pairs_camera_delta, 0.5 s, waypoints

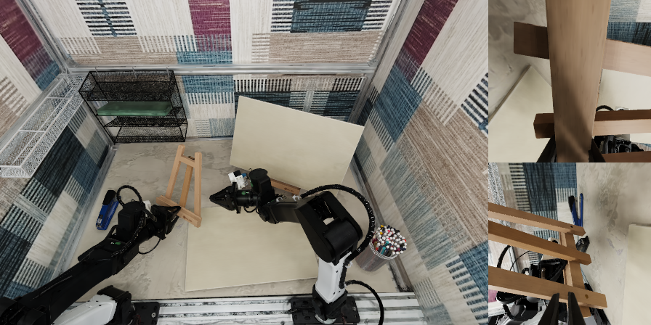R -104 126 845, -97 6 23, 20 68 70, 10. L -232 170 840, 48 -24 84, 22 -90 -38, 23. Camera 879, -1 -63 -78

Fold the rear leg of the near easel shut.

R: position x=+64 y=-13 z=+30 rotation rx=-4.1 ry=+19.3 rz=+19.5 grip=+16 | L: position x=-67 y=-9 z=+29 rotation rx=-23.1 ry=-14.0 rz=-4.2 grip=-23
